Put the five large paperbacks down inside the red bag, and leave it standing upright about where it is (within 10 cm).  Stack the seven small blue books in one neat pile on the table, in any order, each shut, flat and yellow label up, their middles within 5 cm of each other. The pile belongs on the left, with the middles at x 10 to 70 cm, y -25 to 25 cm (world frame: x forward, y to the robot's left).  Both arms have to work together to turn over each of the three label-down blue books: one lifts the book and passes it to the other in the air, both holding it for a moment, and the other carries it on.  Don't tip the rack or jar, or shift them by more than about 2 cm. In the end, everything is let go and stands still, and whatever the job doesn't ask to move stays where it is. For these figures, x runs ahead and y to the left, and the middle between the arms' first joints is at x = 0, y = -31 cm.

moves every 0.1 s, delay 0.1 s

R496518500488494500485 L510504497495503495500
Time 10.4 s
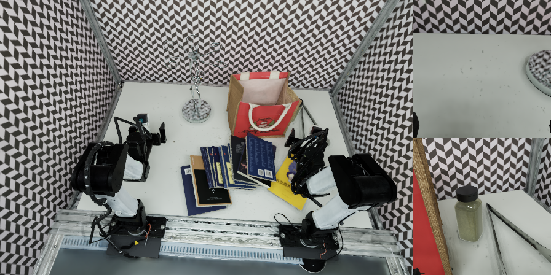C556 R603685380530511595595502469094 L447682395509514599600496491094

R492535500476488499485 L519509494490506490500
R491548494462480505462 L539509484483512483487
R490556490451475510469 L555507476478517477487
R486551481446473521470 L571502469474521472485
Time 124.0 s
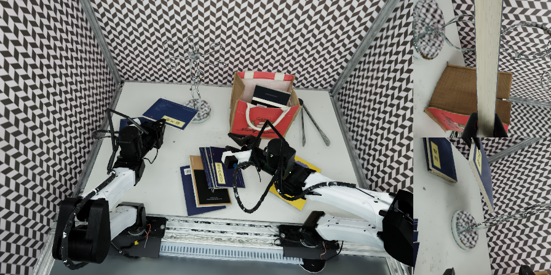C556 R525663358429527565521420556042 L455669387529520593499402521009

R532571485422523506500 L416521529491464508493
R533568483422527507500 L423513529495468506493
R534566481422530507500 L430509528497471505493
R534563479422534507495 L449511521500479503493
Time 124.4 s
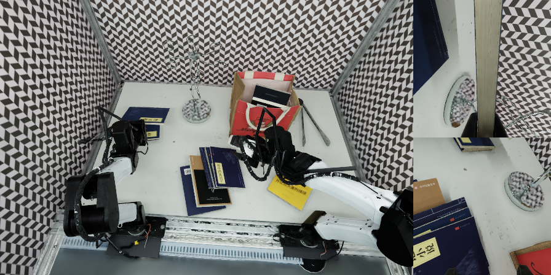C556 R532675358437557552545472585041 L431680395495535593496406535009

R533559477423537507495 L466512515503486501493
R533556477424541506500 L482512509506494500493
R533553477426543505500 L492510506508498500493
R532549479432541503500 L496512502507499500493
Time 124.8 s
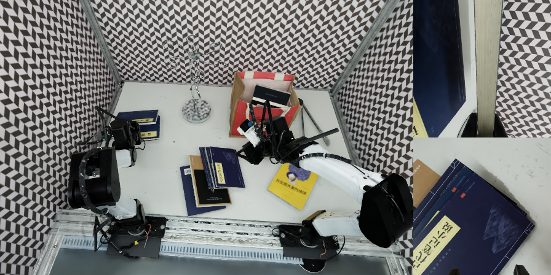C556 R539687357444577531573528562037 L424688398487538592493408537009

R531544480439538501500 L498515499505499499493
R527536481453528498500 L498513499504499499514
R524529482465520497500 L498510499503499499510
R518521481476510496500 L499503498503500499521
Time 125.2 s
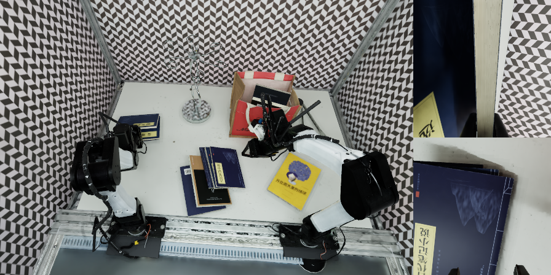C556 R544695358448584514585549520037 L424694398486537592493407537019

R514517482483505495500 L499502496503500499512
R511514481486502495500 L501504490503501500507
R511514480487501495500 L503509485503502500500
R511514479487501495500 L504519473498502500500
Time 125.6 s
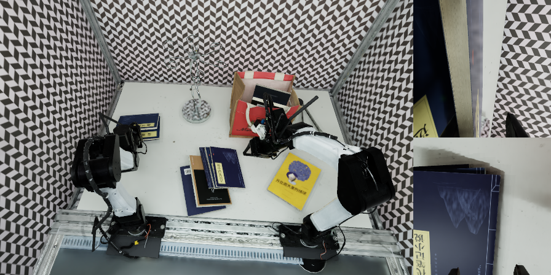C556 R545695358449585513586549516037 L424694397487534593494406534030

R511514479487501495500 L505524465495502500500
R511514479487501495500 L504519458491501499500
R511514480487501495500 L505510455490501499500
R510513481488501496500 L502485467495500500500
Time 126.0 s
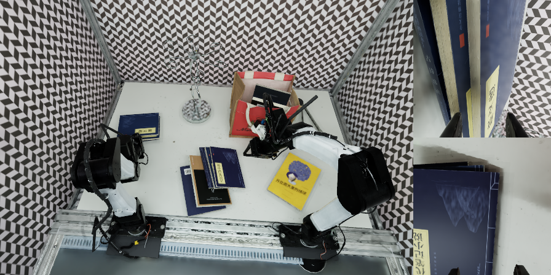C556 R546696357450586510586549514037 L426699387488540591493408539030

R508510484491501497500 L501475475497500500500
R506506487493500498500 L500477485499500500500
R504504490495500498500 L499483491500499500500
R503503493497500499500 L499498495
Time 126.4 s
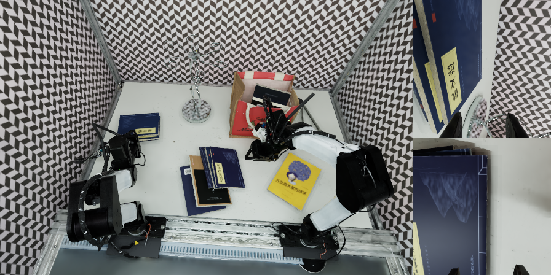C556 R548698354452587505587548510037 L426684383487532594494405531030

R501502496 L498506495496500499500
R501502498 L499508496497500499500
R501501499 L499505497
L499504497
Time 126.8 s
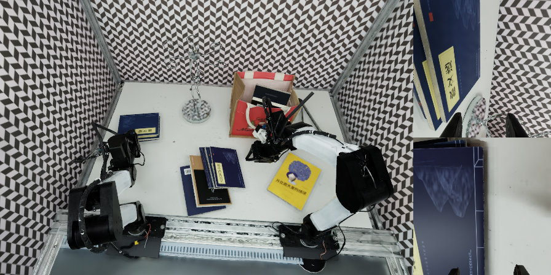C556 R548698353452588504588547510037 L426685383487533593494406533030

L499504497
L499504497
L499504497
L500503498
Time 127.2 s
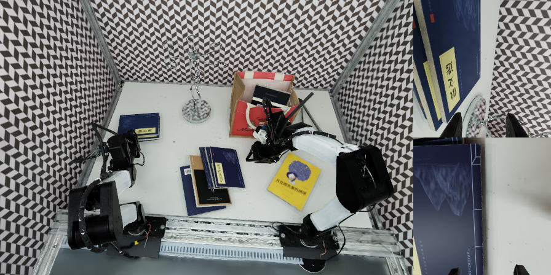C556 R548699353452588503588547509037 L426685383487534593494406533030

L500503498
L500503498
L500502498
L500502498
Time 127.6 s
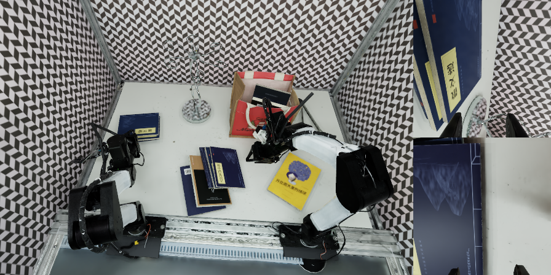C556 R548699353452588503588547509037 L426685382487534593493406533030

L501502499
hold
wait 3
R497506501501500499500 L512508494494507502500
R494513501503500499500 L524516487488515503500
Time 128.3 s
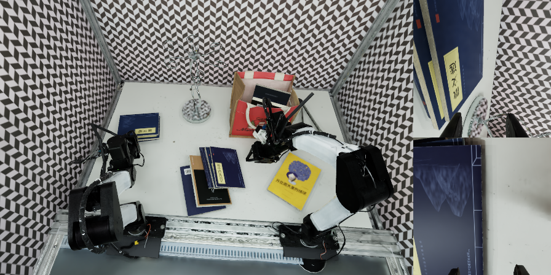C556 R548699353452588504588547510037 L426686382488535593494406535030

R490521501 L544515475483528505500
R487526502 L561512466480538506500
R485527502 L574500461482548507500
R485529500500502499500 L580493459483553508500
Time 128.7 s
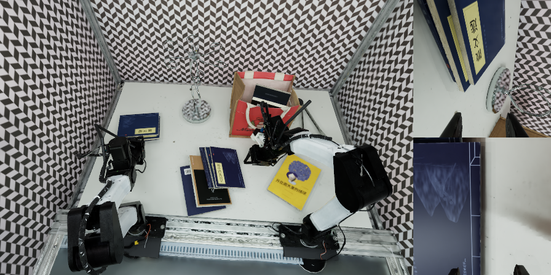C556 R545704352452587506587548512037 L441687375513547587512412546030

R485524499499502498500 L582493457483556507500
R484519499499502498500 L583496455483556506500
R485512502 L581494455486555504500
R487509501498502499500 L580491455488555502500
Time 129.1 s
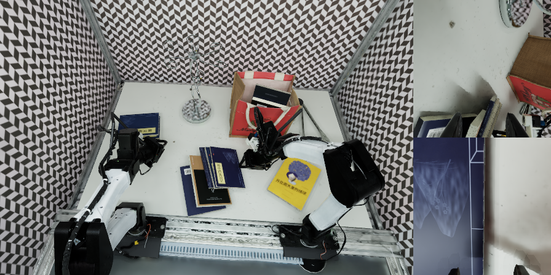C556 R541709351451587505587548512037 L468684366553560561543420541030

R491507502498502499500 L577486461493551500500
R493505502497502499500 L576483467496549498500
R494504503 L564497475498538497500
R495503503 L552510481499529496500
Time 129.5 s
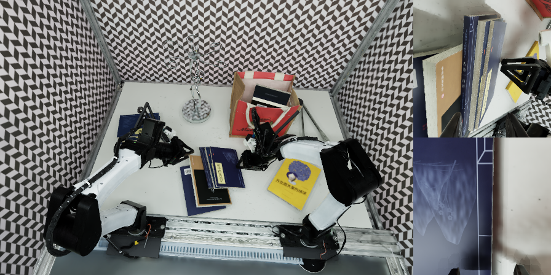C556 R540710351451587505587548510037 L494681356574563522560423520030

R494502503 L534524490499515497500
R494502503 L523528498500506498500
R494502503 L514524501
R496502502 L511516503
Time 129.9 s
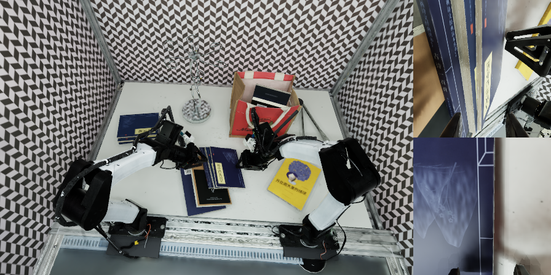C556 R538710351451587504587548509037 L502692352576564510562423515030

R499502501 L508505505502500497500
L506499505
L504499503
L502500501
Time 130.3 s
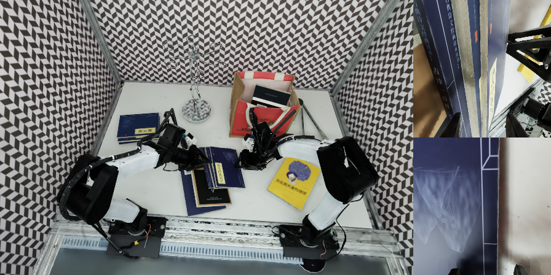C556 R538711351452588504587548509037 L504692353578562512561421512030

hold
hold
hold
hold
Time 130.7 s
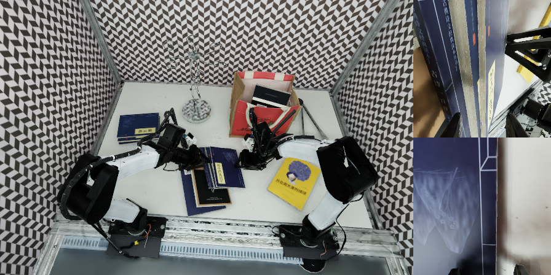C556 R538711352452588504588547509037 L504693353578562512561421513030

hold
hold
L501499499
hold
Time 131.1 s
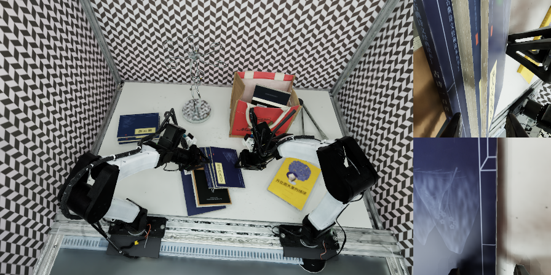C556 R538711352452588504588547509037 L504693353578562511560421513030

hold
R499500500
R498499501 L500499501500501499500
R496500500 L500501501
R494500500500501499500
R491500496498502498500 L500501501
R489499494497502498500 L500501501
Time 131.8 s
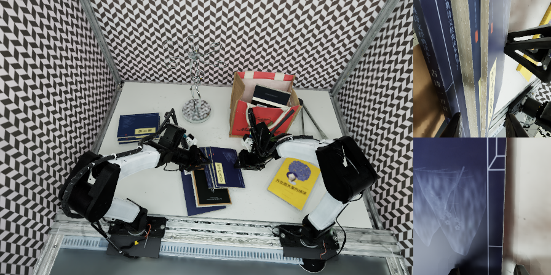C556 R537711351453588504588546509037 L504693353578561510560421514030

R483496494497502499500
R481495493497502499500 L499502500
R475492492497501499500 L498502500
R471490491497501500500 L498502500
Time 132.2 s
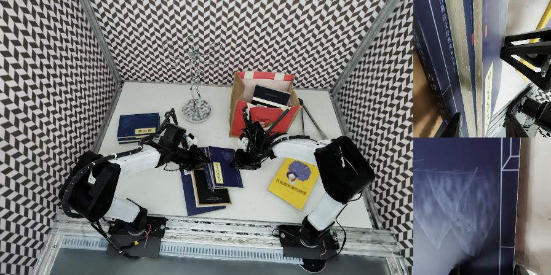C556 R532709351456589504589544507037 L505693353579561510559421513030

R470489491497500501500 L499502499
R472489492497500502500 L499501499
R472490492497499503500 L501497501501500498495
R469489492498497506500 L503494503502500496495
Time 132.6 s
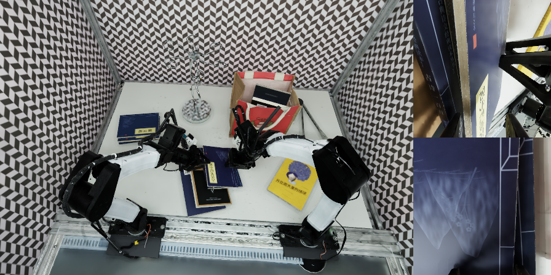C556 R528706350461592505592539506037 L504694353578561510560421514029

R469489492499496509500 L505492503503500491478
R469488493499496511500 L507490503504501487480
R473489490498494512500 L510486503505502485485
R477489486498493512500 L513481503506503483495
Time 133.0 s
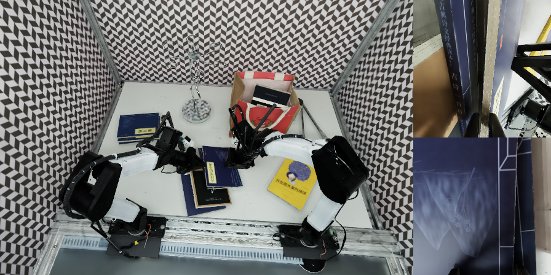C556 R528706350464593506593536505037 L502696353580559512557419516005

R485485484497491512500 L512478502505502484500
R493480481496490512500 L510475501504502485500
R510473482496490513500 L508465500502502486500
R527468484496491513500 L506455500501502486500
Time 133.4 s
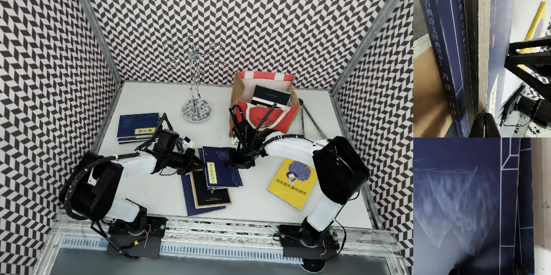C556 R529704349462592504592538509037 L502695352585552512550415514001

R538470494498494511500 L502450501502501487500
R547478502499497506500 L498452500501501491500
R538490504499499503500 L498463501500500494500
R526495504499500502500 L500471502500500496500
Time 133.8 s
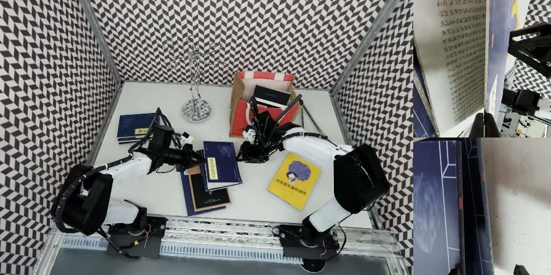C556 R542696353455589505589545509037 L502683352589543513542410511000

R512495500 L501480502500500497500
R504495497499498503500 L501484502
R501495496499498503500 L501485503501500497500
R500495497 L501484503502500497500
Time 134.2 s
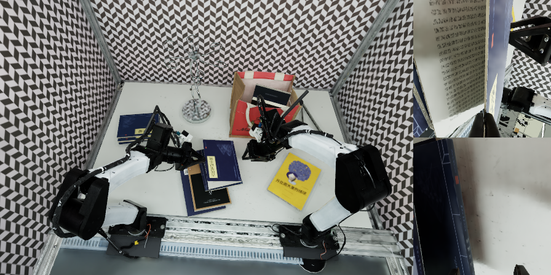C556 R544696353455589504589545509037 L502682352589544512542410513000

R501495498 L502483504502500497500
R501495498 L502483504502500497500
R501495499 L502485503502500497500
R500495499 L501491502
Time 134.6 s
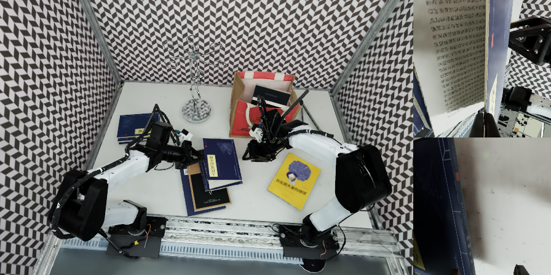C556 R544696353453588503588546509037 L502679353590542513540409511000

R499496500 L500497500
R499496500
R500497501
hold
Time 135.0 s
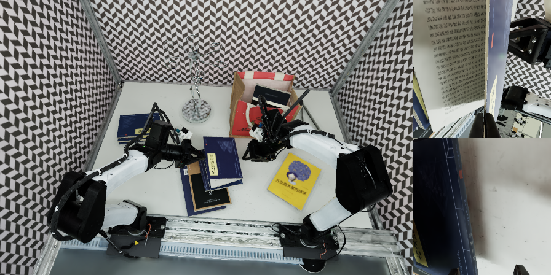C556 R544695352452588503588547510037 L502678353590541513540409511000

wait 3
L502505501499499501500
L505511502498498501500
L507513502498498501500
L509515502499498502500
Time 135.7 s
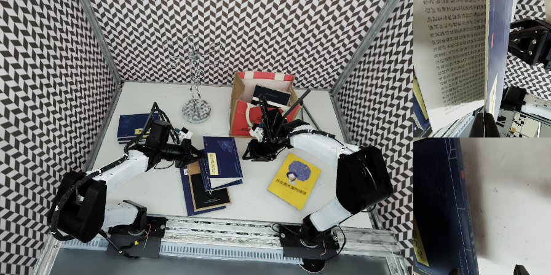C556 R544695353452588503588547510037 L503678353591540513539409513000

L510517501
L511518501
L509521501
L507522501501498502500
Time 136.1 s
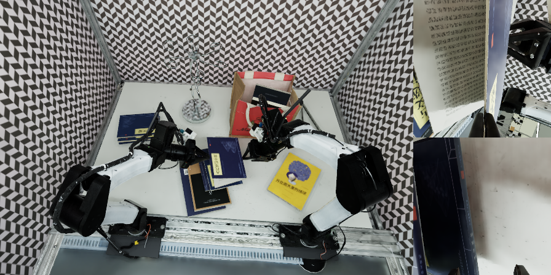C556 R544695353452588503588547510037 L507680353591540512539409513000

L504524501
L503524501
L500525503501496502500
L497526503501495502500
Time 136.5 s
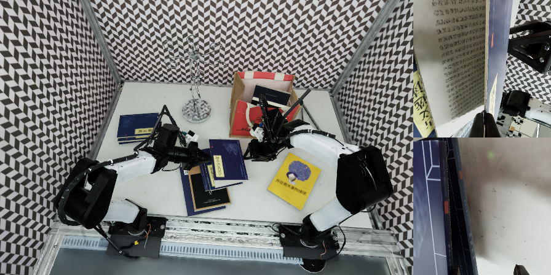C556 R545695353453588503588547509037 L508684354591539512538408512000

R498500500 L494528502500494503500
L492526501501494502500
L491524501501494502500
L490524501501493502500
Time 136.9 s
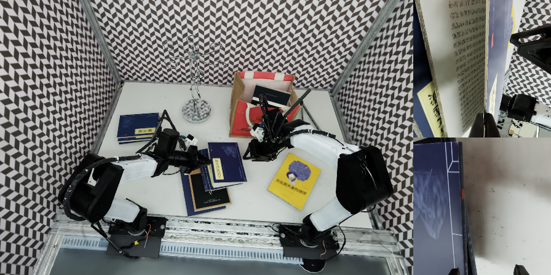C556 R545695353453588503588547509037 L507690353591540514538409514000

R499504500499501498500 L488523502500492502500
R499508499497502496500 L487523501500492503500
R497506499498502492513 L488519501501492502514
R495505498498501488513 L489516500501493502508
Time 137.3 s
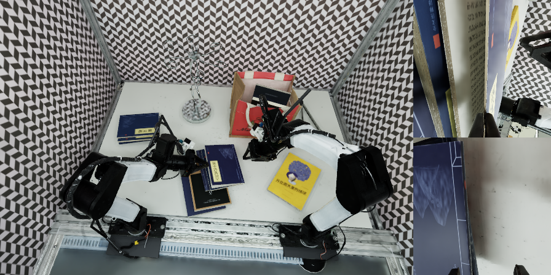C556 R544694353453588503588546509042 L504693352590539518537408515003

R487500498500499484527 L488517495499496504509
R482496498501498481520 L488518490498499505500
R481494498502497482511 L484514486497502506500
R484493499503497485500 L480511480496504507500
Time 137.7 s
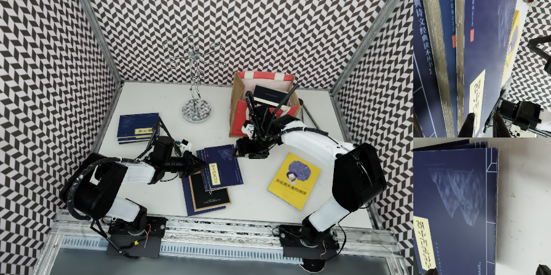C556 R535689354462592505592536517069 L502695352590540520537409516012

R495498498501499489500 L472508461495511509520
R501502498500500492500 L466507442494517511520
R506507498499501494500 L463503425495524510528
R505509498499501494500 L462501413495529508519
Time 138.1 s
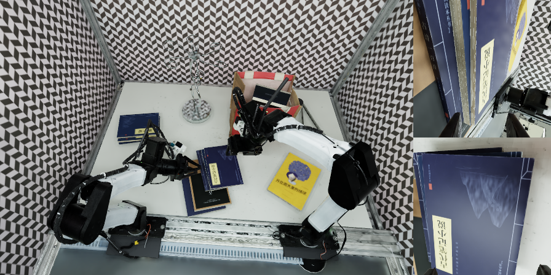C556 R532686354466594507592532521069 L494691343589544513543410509040

R504508499499501495500 L467498431497528500513
R504508498499501495500 L471493451498526493500
R504508498499501495500 L478490493499520486500
R504508499499501495500 L484488524499516480500
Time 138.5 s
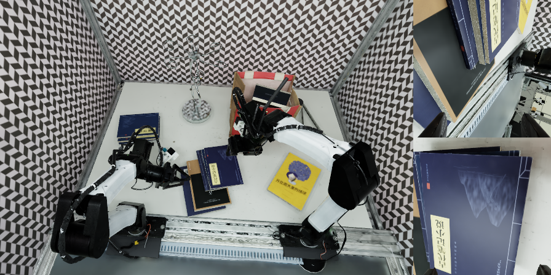C556 R532686354466594507593531521069 L484689334590544496544410500052

R504508499499501496500 L488488541500510479500
R503506499499501497500 L492488543502506480500
R502503499 L496487524502503486500
R501502499 L499491511497501491500
